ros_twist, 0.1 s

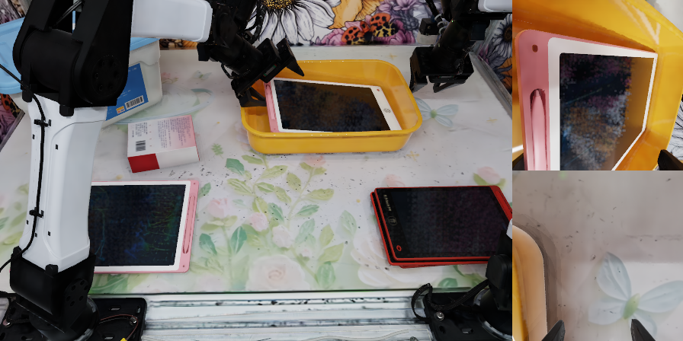R 466 -325 66, 32 1 -95, 2 -100 0, 50. L 440 -15 91, 23 -66 -72, 11 -72 69, 93. Camera -196 42 547, 67 0 -75, -1 -100 -1

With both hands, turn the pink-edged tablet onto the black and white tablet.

right_twist: {linear: {x: 0.000, y: 0.000, z: 0.000}, angular: {x: 0.00, y: 0.00, z: 0.00}}
right_gripper: {position: 0.050}
left_twist: {linear: {x: 0.006, y: 0.004, z: 0.032}, angular: {x: -0.45, y: 0.02, z: -0.04}}
left_gripper: {position: 0.093}
